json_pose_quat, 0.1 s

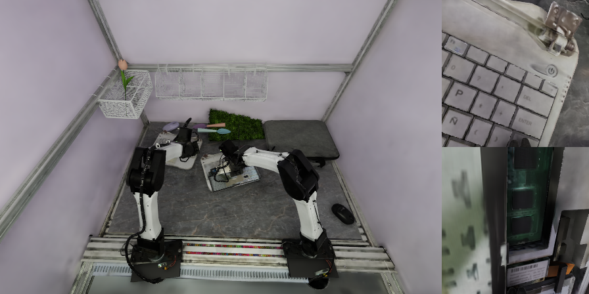R 376 -15 34, 35 10 -93, 89 28 37, 0. L 494 194 42, 57 -14 -81, 13 -96 25, 0. Camera -139 49 858, 63 -1 -78, -2 -100 0
{"right": {"position": [0.376, -0.015, 0.034], "rotation": [0.116, 0.582, 0.792, 0.146], "gripper": 0.000}, "left": {"position": [0.494, 0.194, 0.042], "rotation": [0.103, 0.947, 0.098, 0.289], "gripper": 0.000}}

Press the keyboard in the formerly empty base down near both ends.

{"right": {"position": [0.347, -0.023, 0.035], "rotation": [0.108, 0.586, 0.791, 0.134]}, "left": {"position": [0.505, 0.202, 0.048], "rotation": [0.107, 0.940, 0.106, 0.305]}}
